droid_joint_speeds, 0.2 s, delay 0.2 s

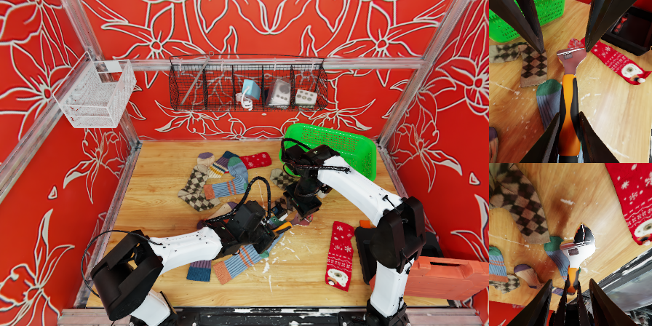R joints 33 110 100 -81 -8 91, 291 -94 139, -8 12 -99, -86 -50 1, 50. L joints -49 87 45 -1 8 7, 243 -20 92, 36 -64 -68, -87 -50 2, 28. Camera -133 65 875, 65 1 -76, 0 -100 -1

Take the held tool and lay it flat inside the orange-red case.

[0.01, 0.00, 0.00, 0.00, 0.01, 0.00, 0.45, 0.00, 0.00, 0.01, -0.02, 0.00, 0.00, 1.00]
